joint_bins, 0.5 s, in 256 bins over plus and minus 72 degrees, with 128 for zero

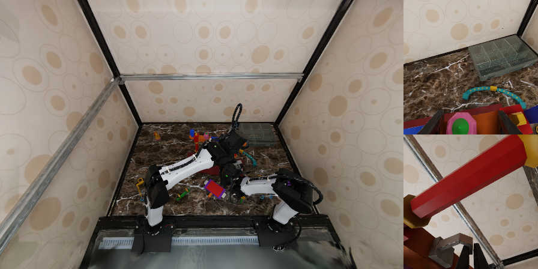R joints 58 96 38 61 63 118, 331 -72 228, 99 -11 2, 8 52 -85, 3. L joints -59 106 104 -34 -35 -20, 343 -92 304, 82 -29 -50, -35 -93 -4, 55. Camera -126 71 897, 65 -2 -76, -2 -100 0

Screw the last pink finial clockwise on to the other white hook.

128 128 128 128 128 128 0 127 130 126 132 128 126 157
